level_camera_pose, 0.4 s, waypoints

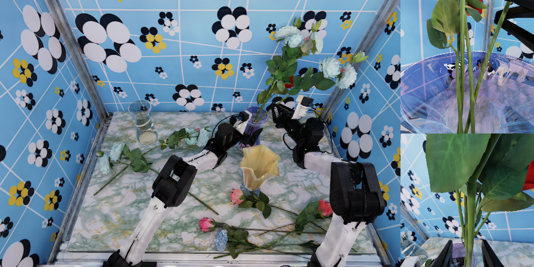R 302 621 664, -43 -14 89, 77 46 44, 35. L 226 728 666, 77 -2 64, 64 0 -77, 92. Camera 888, 0 77 64, 100 0 0
R575655416457486589577546544035 L557682417577498564564500423092

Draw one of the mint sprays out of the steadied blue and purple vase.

R574658419458490590577548541034 L559682417577500564564500423092
